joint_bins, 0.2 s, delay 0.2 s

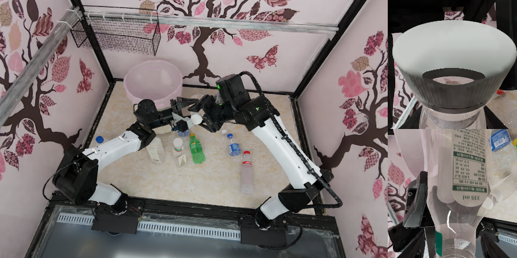R joints 41 90 107 -61 -21 77, 262 4 364, 28 71 -65, -32 -57 -76, 62. L joints -29 81 50 38 39 57, 316 7 335, 37 -93 8, -41 -24 -88, 57. Camera -156 -14 935, 54 3 -84, 9 -100 2

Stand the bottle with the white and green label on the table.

113 129 144 108 120 116 175 128 128 128 128 128 128 46
